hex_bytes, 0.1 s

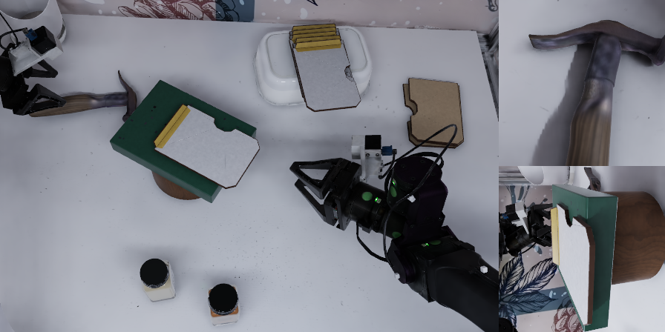R 109 676 327, -80 28 53, 25 96 -13, 43. L -335 755 543, 64 72 26, 38 0 -93, 66. Camera 833, 4 89 45, 100 -4 0

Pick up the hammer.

7E27F281A82B7DF815846803802802800800800411
